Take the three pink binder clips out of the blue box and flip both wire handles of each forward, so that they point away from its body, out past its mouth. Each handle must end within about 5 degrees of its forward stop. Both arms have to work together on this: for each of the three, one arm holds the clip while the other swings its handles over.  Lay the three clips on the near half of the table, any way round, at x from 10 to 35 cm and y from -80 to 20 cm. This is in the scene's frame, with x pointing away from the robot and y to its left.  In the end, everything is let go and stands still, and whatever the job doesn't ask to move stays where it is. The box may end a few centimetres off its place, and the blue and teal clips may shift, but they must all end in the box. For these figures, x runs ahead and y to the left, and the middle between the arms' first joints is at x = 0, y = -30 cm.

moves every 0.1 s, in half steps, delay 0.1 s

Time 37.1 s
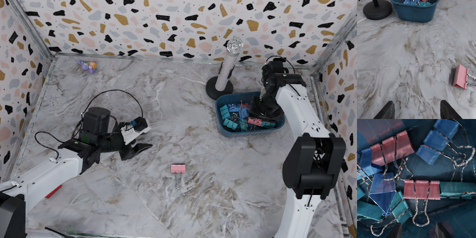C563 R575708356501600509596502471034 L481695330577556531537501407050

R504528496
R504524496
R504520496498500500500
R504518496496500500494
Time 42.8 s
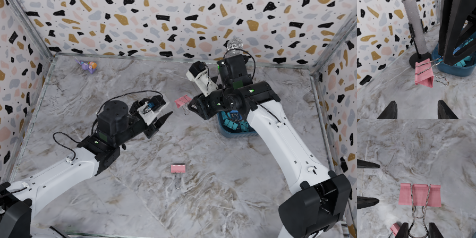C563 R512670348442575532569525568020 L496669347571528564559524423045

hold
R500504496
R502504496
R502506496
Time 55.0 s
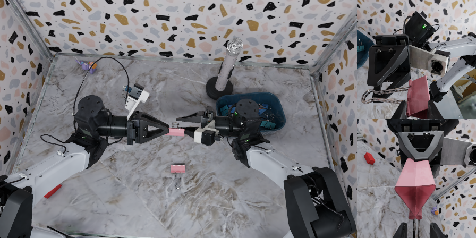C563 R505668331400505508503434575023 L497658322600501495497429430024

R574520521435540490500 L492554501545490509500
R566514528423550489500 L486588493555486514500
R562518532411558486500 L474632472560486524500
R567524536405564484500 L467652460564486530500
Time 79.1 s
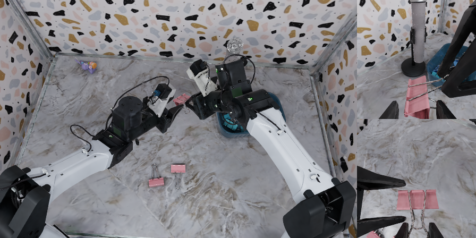C563 R511668349443571541574524562020 L504670351571526565567500426039

L498502500498500500488
L498502500498500500488
L498504500498500500488
L498504500498500502488
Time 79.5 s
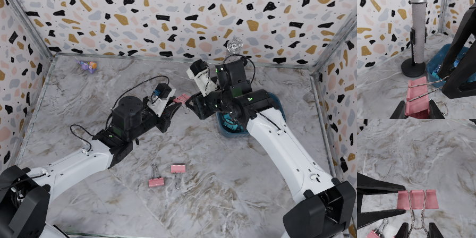C563 R511668349443571541574524562020 L504670351571526565568500426025

L498504500500500502488
L498504500500500502494
R500502498 L498504500500500502494
R500502496498500500516 L498504500500500502494
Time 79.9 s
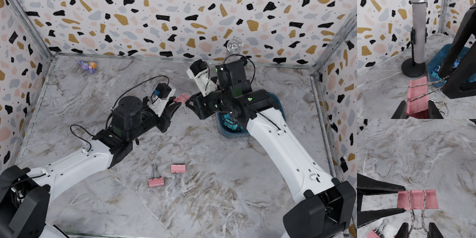C563 R511668349443571541574524562020 L504670351571526565568500426024

R502502494498500498516 L500504498500500502504
R508496495504496496511 L507498491496506494500
R514488497510494493500 L515490485493510488500
R516440495540482491500 L522478470484522475500
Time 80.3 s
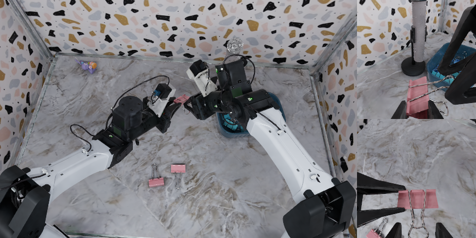C563 R511668349443571540574523563034 L504670351571527565567499426024

R515392489567472490500 L527468454475534462500
R517394457589456486500 L522454432463548448500
R517410429599444481500 L513442417452558439500
R498422406603434483500 L493438398442568440500
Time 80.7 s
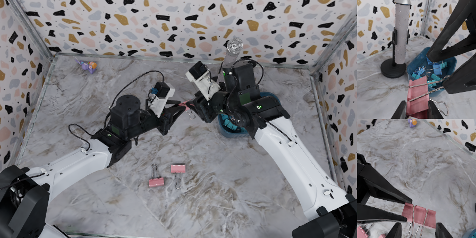C563 R513659345439563549564501577034 L507668346583522550555478419024

R471418400605424487500 L480432379438574444500
R452418385608412499500 L464432376443574454500
R443422367609404509500 L456436379447570461500
R462466382591414512494 L457450399460558475500
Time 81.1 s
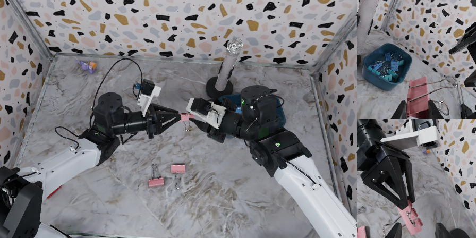C563 R510650327421540547527455585035 L503662333598508516517439422024

R482504405573428511494 L458466415469546484500
R492514438549452509488 L470474438481532489500
R497506460530470506488 L479480453491522493500
R496486474522482507488 L488484467498514496500
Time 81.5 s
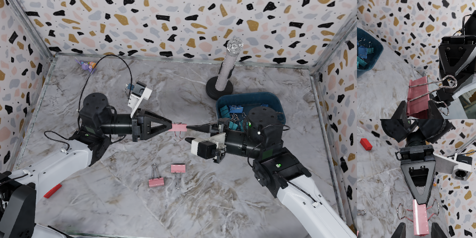C563 R507652316409527530505434575020 L499659325600502498500428431024

R501486482514490505489 L490486475500510496500
R503494486508494503490 L489488481502506498500
R505498488504498502494 L489490483
R505500488 L491490487
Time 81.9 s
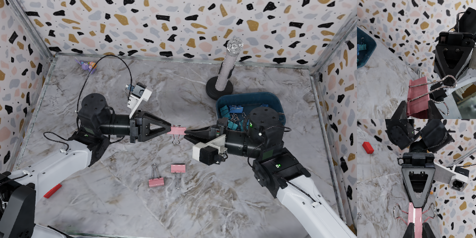C563 R507650315407524528503430572005 L498658323600501495498427432024

R505502490 L495494492
R505502492
R504500496
hold
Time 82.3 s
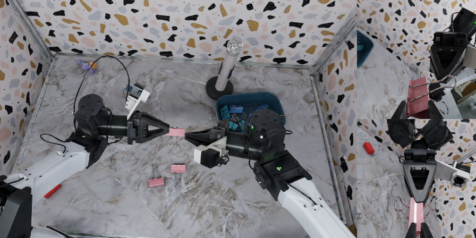C563 R507650314407523528504430571003 L497657322600501494496428431024

hold
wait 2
R484504503504504502500
R466506508510506501500
R455508511508506501500
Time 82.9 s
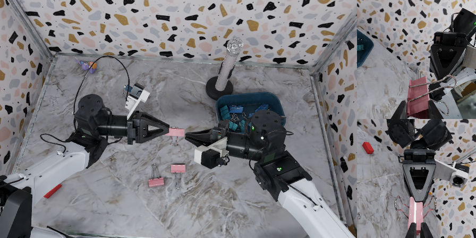C563 R506651314407522528504428570003 L497657322600501494496428431024

R447508514504502500500
R459514521
R472516524496506498500
R483504521498506500510
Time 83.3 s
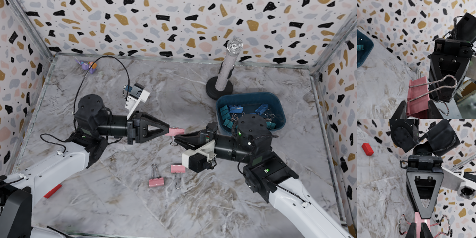C563 R500653313406522527503427568003 L497657322600501494496428431024

R489496519500504502510
R491496517500504502534
R493496516500502502529
R491494517502500504528
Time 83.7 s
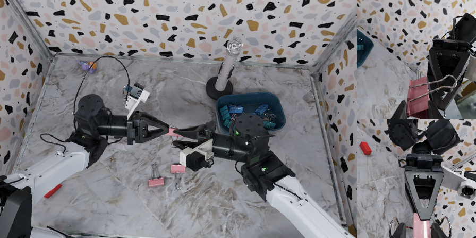C563 R499653314406521528504426568040 L497657322600501494496428431024

R489492519504496506513
R488500525507492510507
R488508533505488514500
R495522542503486516500
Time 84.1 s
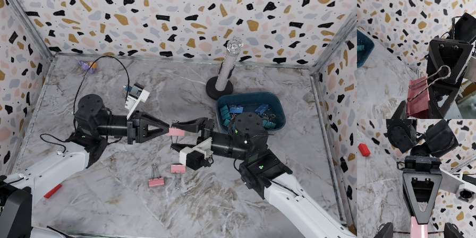C563 R498653317405517525504424565052 L497657322600501495497428431024

R499534546501484516500
R501540544499482516500
R501542542497482516500
R501542538495482514495 L502500496
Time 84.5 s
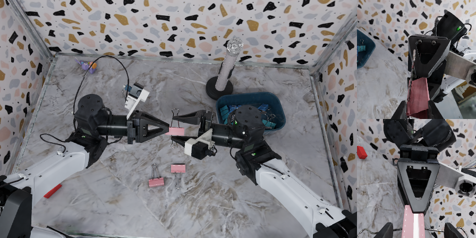C563 R499658323402509516504424565053 L497657322600501496498428431024

R500544534493486513495 L502500496
R500538530493490511494 L502500496
R498532528492494507500 L502500496
R497520522494498504500 L502500496
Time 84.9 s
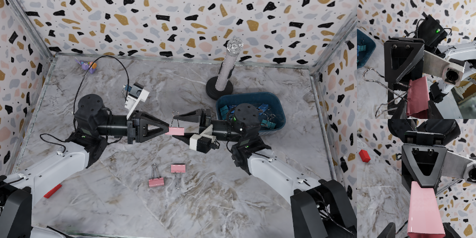C563 R499664327401504510504426567047 L497657322600501496498428431024

R497512518494500502500
R497506518496502502492
R497508518496502500492
R497508518494502500484
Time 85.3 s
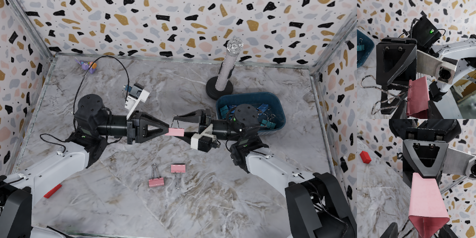C563 R499665327400502508504426567041 L497657322600501494497428431024

R497510516494502500484
R497508516494502500484
R495508516494502500484
R497506514496502498486
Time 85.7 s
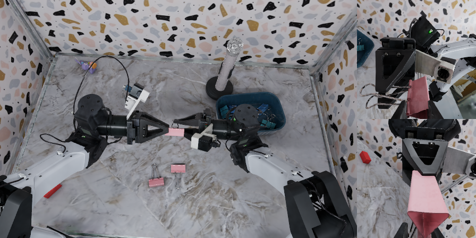C563 R499666328400502508504426568018 L497657322600501494496428430024

R499504510496504498491
R500502506
R500502504
R500502504
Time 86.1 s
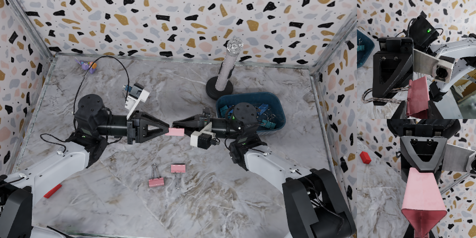C563 R499666329400503508504428569006 L497657322600501494497428430024

hold
hold
hold
R500502502502502500518
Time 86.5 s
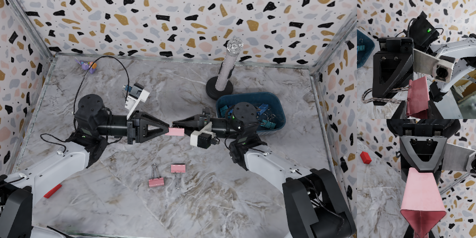C563 R499666329400503508504428570006 L497657322600501495497428430024

R500500500502500500518
R504500494502496500511
R505498486502492502500
R529500488496494500500
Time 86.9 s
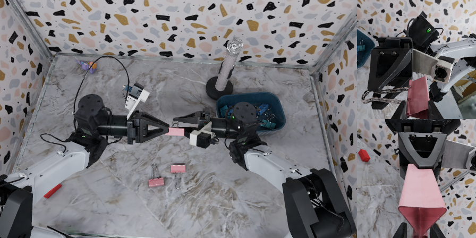C563 R499667330401503510504428569023 L497657322600501495497428430024

R552502493492500501500 L500502500502498500500
R577510511476516500540 L496514504514496503500
R590512522464530498540 L491526509524492506500
R588506534452546499528 L469562514539484515500
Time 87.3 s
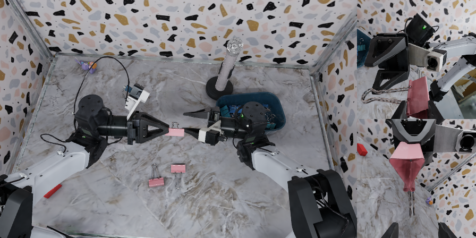C563 R510669334402506519511434574062 L497659322600502495498430428024

R585504542444556500508 L447594516550476523500
R569494540448554501500 L420624509556472532500
R557488536456548503500 L408634500563474538500
R536488524468532504500 L405636482567482544500
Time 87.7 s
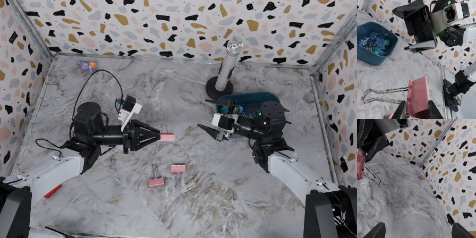C563 R521668341410513542530448580069 L489674324599513508514443419024

R521488515480518505500 L404636470567488548500
R510484505490508505500 L411626458563494548500
R504478500496502504500 L417616451559498546500
R500476498 L435598456547502537500
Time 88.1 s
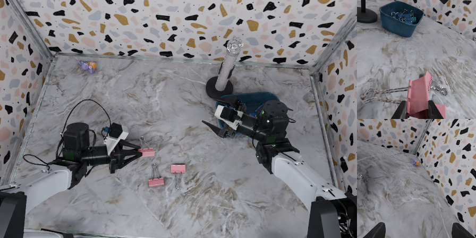C563 R525670344416519550539458582069 L473697318592531522532470410024

R498472496504498506500 L449584461536502530500
R498470496504498506500 L470568474521504519500
R498470494506498506500 L485562481509504511500
R498472494506498506500 L493542492504504506500
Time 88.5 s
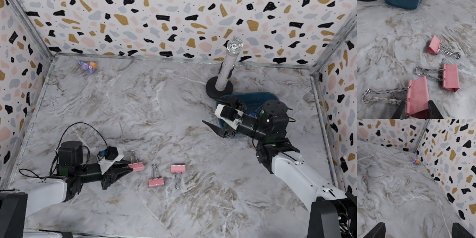C563 R525670344416519551541460582069 L465712311587542526535484408024

R498476496506496504500 L496520498506504504500
R498486496504496502500 L498504502508502501500
R498494498 L498500502508502499500
L498502498504502500516
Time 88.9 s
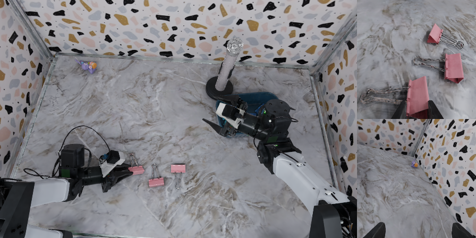C563 R525667344416517551541458581069 L465715310586543526535486407024

L500504494500504500516
L497508480494506500511
L496512466488508501500
L485502455480508499500
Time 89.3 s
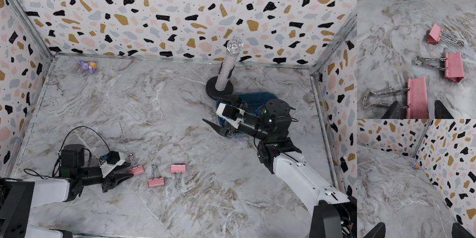C563 R525666343415516550540458582069 L465715310586544525534487407039

L475486450476506498500
L464446478484496499500
L460414507492488503500
L459402543497476512532
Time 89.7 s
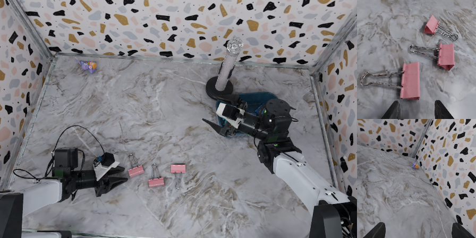C563 R525666343415516550540458582069 L459710308584548526538482409039

L454410563495466520532
L460442565489462521516
L464464563485462519500
L475486540485472513500
